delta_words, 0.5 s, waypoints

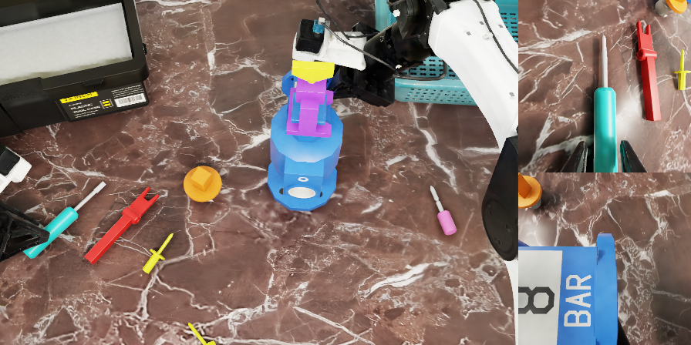R 92 759 463, -56 83 4, 9 2 100, 9. L -324 829 283, 66 73 19, 66 -45 -61, 31. Camera 857, -1 91 41, 100 1 0

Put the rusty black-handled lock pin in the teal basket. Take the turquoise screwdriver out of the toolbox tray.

R close 9 L right 3 down 4 near 6 tipnear 1 close 1
